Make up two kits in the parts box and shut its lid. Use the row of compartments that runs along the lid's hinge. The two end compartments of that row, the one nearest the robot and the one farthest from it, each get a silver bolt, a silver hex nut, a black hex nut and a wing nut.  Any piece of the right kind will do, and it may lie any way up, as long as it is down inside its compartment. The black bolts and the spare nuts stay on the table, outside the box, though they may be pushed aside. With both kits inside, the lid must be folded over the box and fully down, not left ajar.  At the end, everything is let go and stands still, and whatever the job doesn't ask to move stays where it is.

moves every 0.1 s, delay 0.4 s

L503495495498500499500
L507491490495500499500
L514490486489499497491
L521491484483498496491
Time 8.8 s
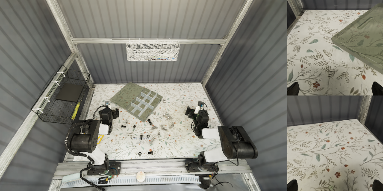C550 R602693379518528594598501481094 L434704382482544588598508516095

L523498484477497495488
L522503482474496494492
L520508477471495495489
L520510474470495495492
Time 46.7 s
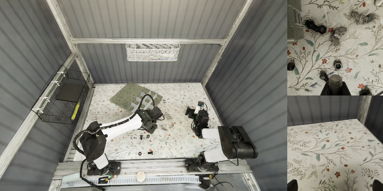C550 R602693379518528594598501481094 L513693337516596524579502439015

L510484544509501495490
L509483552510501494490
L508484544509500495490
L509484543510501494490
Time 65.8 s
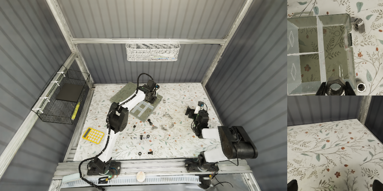C550 R602693379518528594598501481094 L519696402533586539577500436025

L486482533508500494490
L487485531508501494490
L487484533508501494490
L488483529508501494490
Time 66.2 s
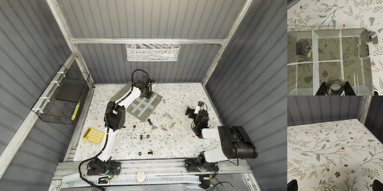C550 R602693379518528594598501481094 L513691412535581546579500439025

L491483527508501495490
L495485522507501495490
L498486521507502495490
L498488518507502496490
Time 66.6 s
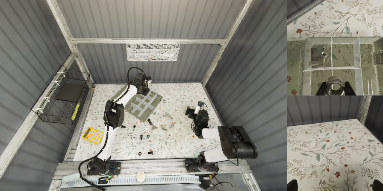C550 R602693379518528594598501481094 L507691420536579549581499441025

L497488517506502496490
L498486516507501496490
L501487515507502496490
L503489512506502497490
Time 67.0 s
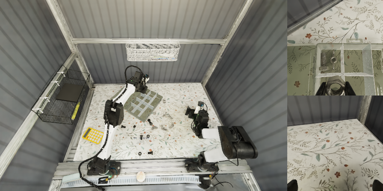C550 R602693379518528594598501481094 L505692425537578550581499442025

L504492513506502497490
L504491512506502497490
L503489510506502497490
L503484509507502497490
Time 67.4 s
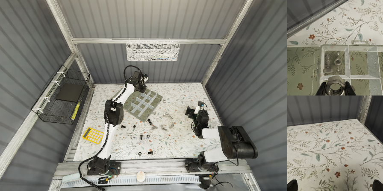C550 R602693379518528594598501481094 L504693427538577551582498442025

L503482509507502497490
L503483509507502497490
L503483508506502497490
L502484508506502497490
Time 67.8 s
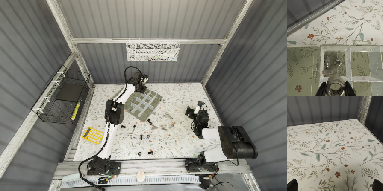C550 R602693379518528594598501481094 L504695427538578551582498442025

L501486506505501498490
L500489504503500498490
L501492501
L501494500
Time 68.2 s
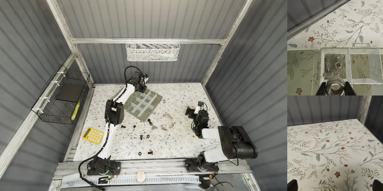C550 R602693379518528594598501481094 L505693429539576552581499441025

L500494500
L500494499
L500495499
L500496499
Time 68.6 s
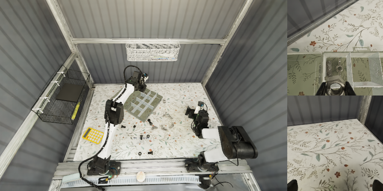C550 R602693379518528594598501481094 L505692430540574554581499441025

L500496499
L500496499
L500496499
L500496499
L500496499
L500497499
L500496499
L500497499
L500498499
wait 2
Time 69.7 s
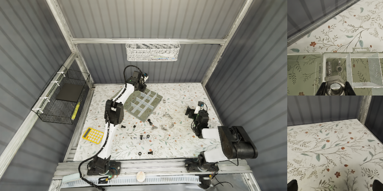C550 R602693379518528594598501481094 L505691430541574554581499441025

L500503499
L500503499
L505515506501500500490
L510528513503500499490
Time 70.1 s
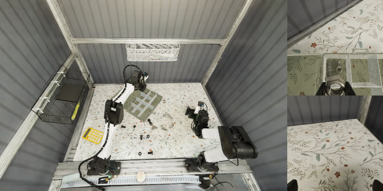C550 R602693379518528594598501481094 L505690430541573555581499441025

L509528513503500499490
L510544516
L511564515498500500490
L510568513496500501490
L511569512496500501490
L513560513
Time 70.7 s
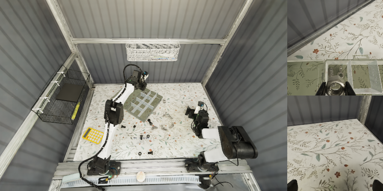C550 R602693379518528594598501481094 L506687433543568560581501441025

L512542512
L509531509
L505524504
L504521504
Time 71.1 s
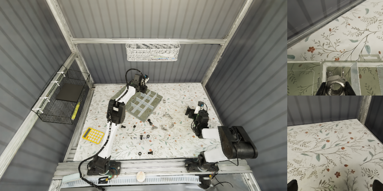C550 R602693379518528594598501481094 L508703436542571557581499441025

L503522504
L503523503
L502522502499500501514
L501519500498500502509
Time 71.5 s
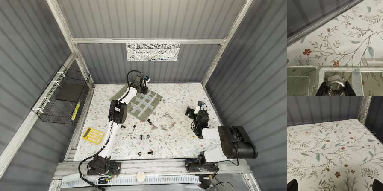C550 R602693379518528594598501481094 L509705437543570558581499441025

L501511499499500501508
L500504500
hold
L498501500
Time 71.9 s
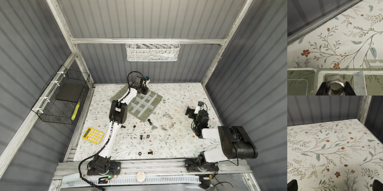C550 R602693379518528594598501481094 L510710438543570557581499441034

L495491496
L493482492
L490468487
L487451484
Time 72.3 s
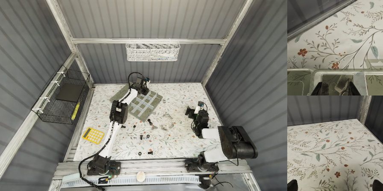C550 R602693379518528594598501481094 L510710438543570558581499441034

L487442478500499501500
L487439474500499501500
L489453463497497502500
L492469454494496503500
L494484449492495503500
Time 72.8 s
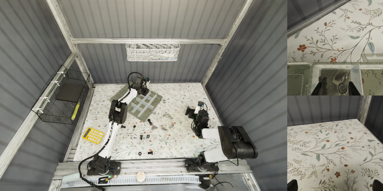C550 R602693379518528594598501481094 L509705435542571557581499441034

L499490447492494503500
L500490447492494503500
L498487450493493503500
L497484451494492503500
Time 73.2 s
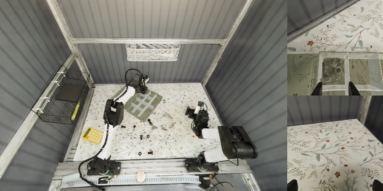C550 R602693379518528594598501481094 L506695425539573556583499444034

L495486449493492503500
L494490448492492503500
L493493447492492504500
L492495446491492504500
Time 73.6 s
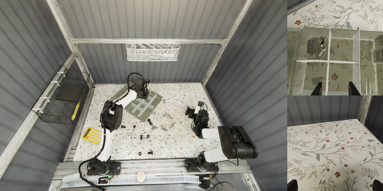C550 R602693379518528594598501481094 L509695409534579552585498447034

L492495446491492505500
L492495445491492505500
L490497445490491505500
L489499444490491505500
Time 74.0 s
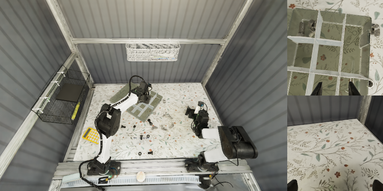C550 R602693379518528594598501481094 L510693395529582549588497452034

L488501444490491506505
L487504443490491506505
L487505444490491507500
L485507444489491507500
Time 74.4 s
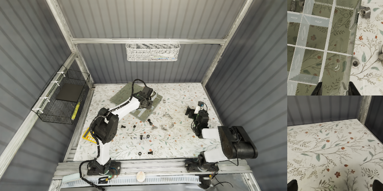C550 R602693379518528594598501481094 L512692381525586545590496457034

L485509445490490507500
L483511445490490507500
L483514446490491507500
L483516447490491507500
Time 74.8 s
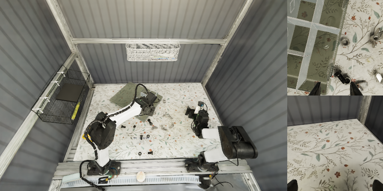C550 R602693379518528594598501481094 L514693366520590540592496462038

L483517449490491508500
L482519449491491508500
L482518452491491508500
L480517457492491508500
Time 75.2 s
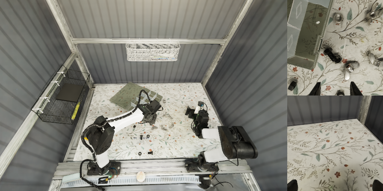C550 R602693379518528594598501481094 L515697351516593534594496468038

L480512467494492507500
L480514477496493507500
L479515483497495507500
L480516487497496506500
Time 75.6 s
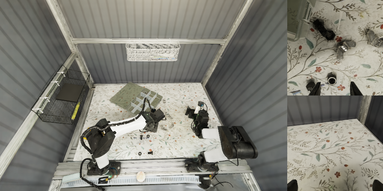C550 R602693379518528594598501481094 L516702338511596527596496473038

L483515490498497506500
L484514491498498505500
L485513491498499505500
L484515492498499506500
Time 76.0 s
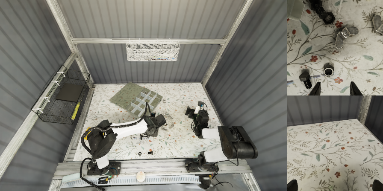C550 R602693379518528594598501481094 L515706333509596525597497477038

L484515492498499507500
L485516493498499507500
L484517493497499507500
L482515492497499508500
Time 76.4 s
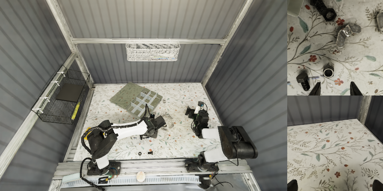C550 R602693379518528594598501481094 L515708333509596525598496478038

L482512492497499507500
L482510492497499507500
L481510492497500508500
L481510492497500508500
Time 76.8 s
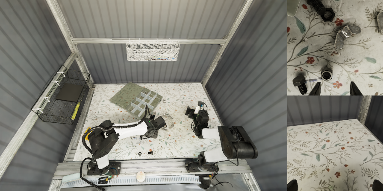C550 R602693379518528594598501481094 L515710333510596526598496478038

L483509493497500507500
L486506495498499506500
L491503497499500504500
L495501498
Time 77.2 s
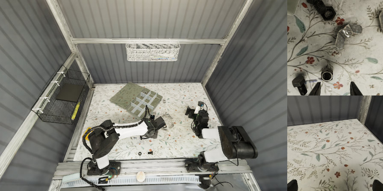C550 R602693379518528594598501481094 L514711332509596525598497479038

L497501499
hold
hold
hold
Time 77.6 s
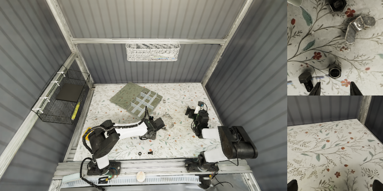C550 R602693379518528594598501481094 L511712331504597524598501479038

hold
L503510501
L504521502
L505527503
L506527505
L508515506502500497500
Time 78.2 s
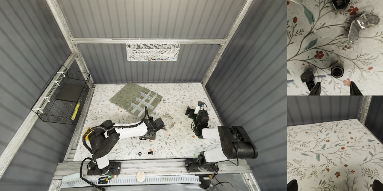C550 R602693379518528594598501481094 L511713331503597523598502479038

L510505506502500496500
L509500506502500496500
L507500504501500497500
L506501503
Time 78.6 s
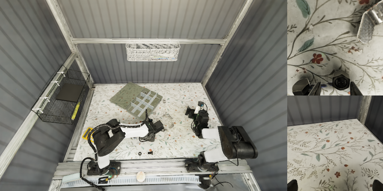C550 R602693379518528594598501481094 L509721330500598522598504479038

L505501503
L504500503
L504500502
L504500502501500498462
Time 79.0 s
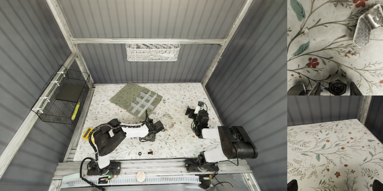C550 R602693379518528594598501481094 L511721331502597523598503479038

L504500502501500498462
L503500502500500499480
L501500500500500500480
L500500500500500500480
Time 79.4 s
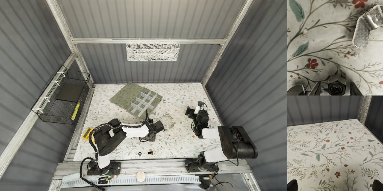C550 R602693379518528594598501481094 L511722331503597523598502479021

L499489498
L499479497
L498457494
L499436492
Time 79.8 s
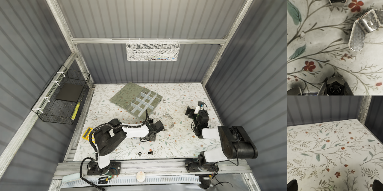C550 R602693379518528594598501481094 L512722331504597524598501479021

L500420500502501497490
L498417505503502497490
L491439516503503499490
L486461526503505501490
L484475534504506502490
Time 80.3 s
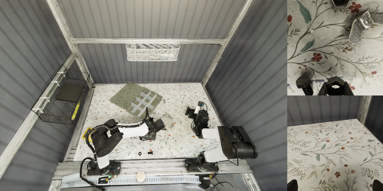C550 R602693379518528594598501481094 L512709331505597524598501479021

L489480539505508500490
L497482542506509498490
L500486544507510497490
L504488546507510496490
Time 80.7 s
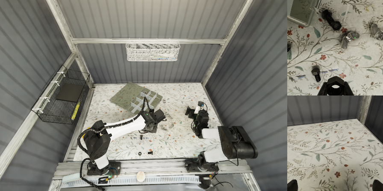C550 R602693379518528594598501481094 L510695339506596527598500478021

L506487547508511494490
L509484549509511493490
L509483550510511493490
L510482551510511493490
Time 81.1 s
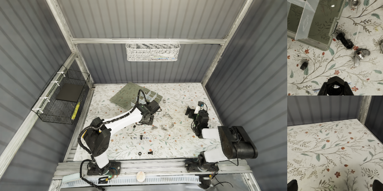C550 R602693379518528594598501481094 L506694352507595531596502473021

L510482551510511493490
L509482552510511493490
L509481552510511492490
L509481552511511492490
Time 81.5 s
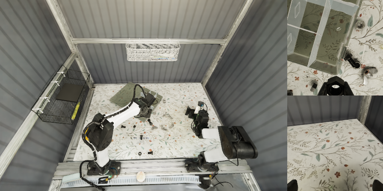C550 R602693379518528594598501481094 L505693367511593535594501467021

L509480552511511492490
L510479552512511493490
L510478553512511493490
L510478552512511493490
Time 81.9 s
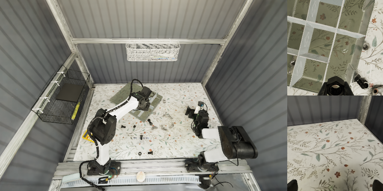C550 R602693379518528594598501481094 L504693382517591539592500461021

L509478552512511492490
L508478552512511492490
L508477552512511492490
L508477550512511493490
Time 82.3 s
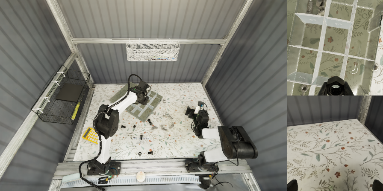C550 R602693379518528594598501481094 L503692397522588543589500455021

L508477544511510493490
L508479532509509494490
L508483524507508495490
L509486519505507496490
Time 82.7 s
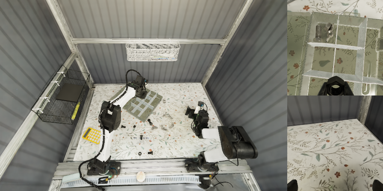C550 R602693379518528594598501481094 L502692412528583548586499450021

L509487518505507496490
L507488516505506496490
L505487512504505496490
L505486511505504496490
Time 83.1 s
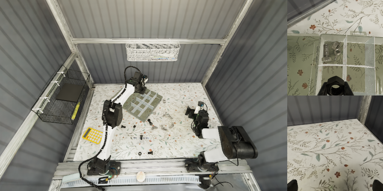C550 R602693379518528594598501481094 L502691422533580550584500446021

L507486510505504496490
L508488508505504496490
L509490509505504496490
L508488508505503496490
